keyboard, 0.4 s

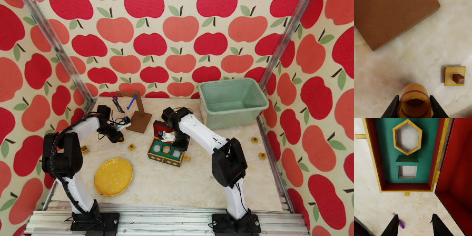R 21 754 399, 10 99 4, 25 -6 97, 46. L -334 834 499, 22 96 19, 68 -1 -73, 39. Camera 885, -1 79 61, 100 1 0

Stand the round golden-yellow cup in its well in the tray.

R> d50 f3 s5 k2 x1 L> d14 r13 s25 e7 x39
